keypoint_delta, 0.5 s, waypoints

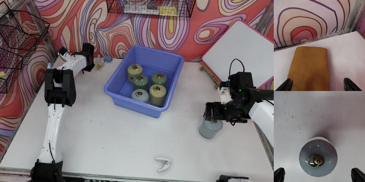R 325 596 367, 2 93 36, 100 0 -7, 93. L -396 680 732, -84 46 30, 35 4 93, 70. Camera 736, 0 77 64, 100 0 0

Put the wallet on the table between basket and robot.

R500500500495500500504500499 L444496500539543515516543473
